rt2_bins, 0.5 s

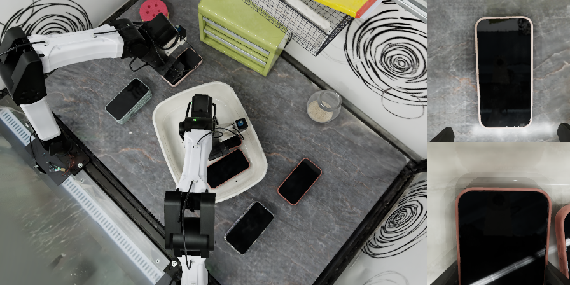R 362 -57 18, 29 -15 -95, -46 -89 0, 74. L 427 229 74, 32 0 -95, 0 -100 0, 94. Camera 187 -200 902, 18 17 -97, 68 -73 0

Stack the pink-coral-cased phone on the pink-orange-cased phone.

0 129 126 185 127 129 128 87 128 128 128 128 128 128 0
